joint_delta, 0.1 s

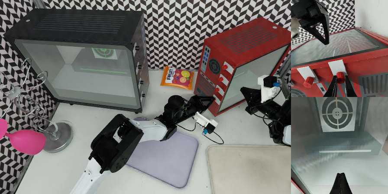R joints -17 112 49 55 -47 -5, 489 -322 152, 86 51 -11, 51 -86 -2, 0. L joints -42 150 100 50 19 104, 470 -199 114, 47 -88 0, 21 11 -97, 14. Camera 2 -2 725, 62 9 -78, 5 -100 -8

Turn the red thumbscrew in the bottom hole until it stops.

L494498503495475644523
